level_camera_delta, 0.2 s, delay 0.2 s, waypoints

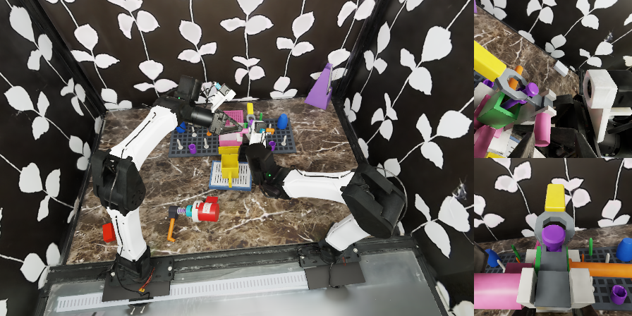R 34 672 526, -16 21 96, 97 20 12, 30. L -7 605 514, 93 37 -5, 20 -60 -77, 34. Camera 880, -1 84 55, 100 1 0

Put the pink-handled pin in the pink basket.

R497499500499499500470 L505520502497500503499
